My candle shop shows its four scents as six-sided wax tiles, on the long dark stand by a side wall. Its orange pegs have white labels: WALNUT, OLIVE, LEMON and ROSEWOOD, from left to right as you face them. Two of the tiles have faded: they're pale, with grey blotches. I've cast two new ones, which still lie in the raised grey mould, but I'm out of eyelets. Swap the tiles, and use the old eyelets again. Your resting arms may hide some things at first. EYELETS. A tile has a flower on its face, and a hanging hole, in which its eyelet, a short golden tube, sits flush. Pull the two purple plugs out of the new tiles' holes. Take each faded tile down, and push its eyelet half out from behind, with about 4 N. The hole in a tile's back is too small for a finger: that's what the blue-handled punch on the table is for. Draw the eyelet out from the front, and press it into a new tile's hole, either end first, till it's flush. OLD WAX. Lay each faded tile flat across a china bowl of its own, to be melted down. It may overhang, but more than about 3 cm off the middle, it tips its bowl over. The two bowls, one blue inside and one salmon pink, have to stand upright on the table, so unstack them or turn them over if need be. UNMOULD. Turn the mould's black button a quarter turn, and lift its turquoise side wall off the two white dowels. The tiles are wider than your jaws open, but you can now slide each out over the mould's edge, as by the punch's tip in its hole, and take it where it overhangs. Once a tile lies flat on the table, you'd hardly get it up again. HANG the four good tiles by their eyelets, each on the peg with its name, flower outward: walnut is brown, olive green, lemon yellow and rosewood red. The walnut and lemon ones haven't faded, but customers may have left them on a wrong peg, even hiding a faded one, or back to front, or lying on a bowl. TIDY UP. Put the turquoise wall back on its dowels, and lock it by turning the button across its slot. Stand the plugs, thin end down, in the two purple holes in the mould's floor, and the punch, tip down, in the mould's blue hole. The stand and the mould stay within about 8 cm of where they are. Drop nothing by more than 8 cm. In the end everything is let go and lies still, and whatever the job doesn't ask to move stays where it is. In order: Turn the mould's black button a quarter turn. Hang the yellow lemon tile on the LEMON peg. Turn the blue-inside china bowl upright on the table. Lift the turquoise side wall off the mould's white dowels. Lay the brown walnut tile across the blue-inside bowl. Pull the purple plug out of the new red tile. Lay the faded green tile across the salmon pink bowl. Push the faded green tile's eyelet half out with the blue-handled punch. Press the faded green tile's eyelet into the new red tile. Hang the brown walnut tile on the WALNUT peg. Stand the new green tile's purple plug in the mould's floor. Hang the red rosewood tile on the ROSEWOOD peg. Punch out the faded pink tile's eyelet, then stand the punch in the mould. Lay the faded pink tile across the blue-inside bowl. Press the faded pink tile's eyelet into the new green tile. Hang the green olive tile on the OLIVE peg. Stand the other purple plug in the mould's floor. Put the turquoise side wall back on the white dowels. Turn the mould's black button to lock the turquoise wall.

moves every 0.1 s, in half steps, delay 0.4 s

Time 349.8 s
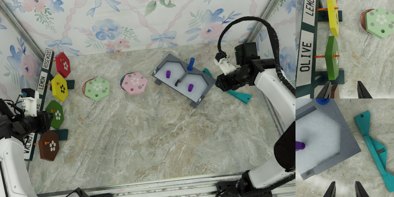C562 R575674361481591537591501542028 L402663323503579562600495502038

R542538512501468504500 L527484498500510502500
R543530516505464505500 L505498495
R559532522504462507500 L497502495
R549522518504472507500 L497502497
